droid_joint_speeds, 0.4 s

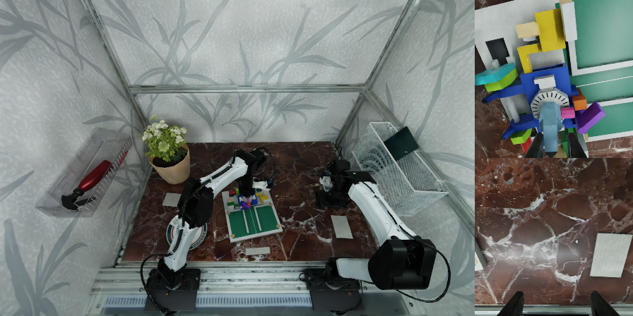R joints 0 76 64 -70 0 0, 243 -305 153, 13 0 -99, 0 -100 0, 59. L joints -40 128 116 -75 2 49, 330 14 103, -1 -6 -100, -100 -1 1, 21. Camera -125 54 902, 64 0 -77, 0 -100 -1

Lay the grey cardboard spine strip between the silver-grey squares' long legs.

[0.00, 0.00, 0.00, 0.00, 0.00, 0.00, 0.36, -0.15, -0.56, -0.69, 0.53, 0.14, -0.30, 0.77]
